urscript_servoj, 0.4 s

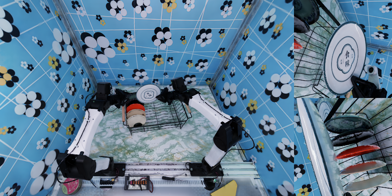R joints 29 99 91 -34 -26 67, 387 -10 253, 37 71 -60, -27 -53 -80, 6. L joints -6 73 75 -37 32 -69, 353 178 307, 62 -60 -51, 37 -35 86, 36. Camera -134 56 882, 64 1 -77, 0 -100 -1
servoj([0.5008, 1.7246, 1.5873, -0.5966, -0.4559, 1.1721]) # right
rq_move(239) # right
servoj([-0.0974, 1.2763, 1.3038, -0.6484, 0.5566, -1.2047]) # left
rq_move(155) # left

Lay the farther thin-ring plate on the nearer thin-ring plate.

servoj([0.5053, 1.7030, 1.5808, -0.4791, -0.4335, 1.2922]) # right
rq_move(255) # right
servoj([-0.1146, 1.2630, 1.3345, -0.7021, 0.5630, -1.2039]) # left
